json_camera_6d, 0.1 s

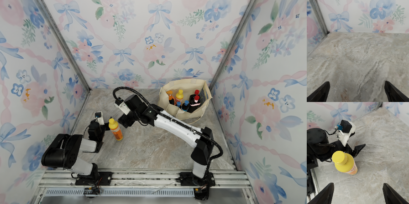R -166 84 730, -66 15 73, 50 -63 59, 74. L -355 122 924, -10 -56 82, 100 -6 8, 92. Camera 889, 1 -63 -78
{"right": {"position": [-0.166, 0.084, 0.730], "rotation": [-0.554, -0.758, -0.343, 0.504, -0.634, 0.587], "gripper": 0.074}, "left": {"position": [-0.355, 0.122, 0.924], "rotation": [-0.003, -0.827, -0.562, 0.995, -0.057, 0.078], "gripper": 0.092}}

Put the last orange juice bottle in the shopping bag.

{"right": {"position": [-0.186, 0.088, 0.732], "rotation": [-0.545, -0.757, -0.361, 0.496, -0.638, 0.589], "gripper": 0.075}, "left": {"position": [-0.355, 0.121, 0.924], "rotation": [-0.003, -0.827, -0.563, 0.995, -0.057, 0.078], "gripper": 0.092}}
